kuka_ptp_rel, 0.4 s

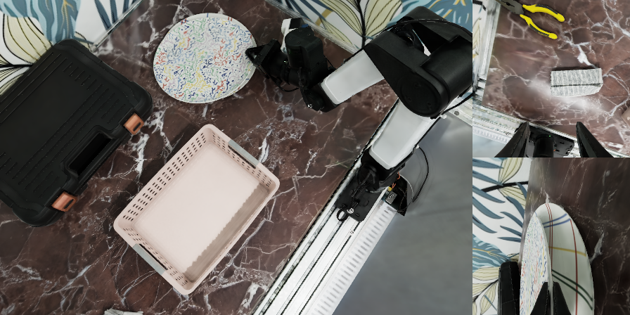R joints -15 100 25 49 -8 70, 399 -380 49, 90 -8 -43, -44 -24 -87, 4. L joints 12 72 69 -80 -2 -10, 212 358 174, 11 7 -99, 38 -93 -2, 52. Camera 145 8 755, 17 -21 -96, -80 -60 -1

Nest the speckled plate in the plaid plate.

R: PTP_REL {A1 -0.04, A2 0.15, A3 -0.17, A4 0.49, A5 -0.11, A6 0.27}
R: GRIP(0.0)
L: PTP_REL {A1 0.31, A2 0.14, A3 0.17, A4 -0.04, A5 0.22, A6 0.26}
L: GRIP(52.4)
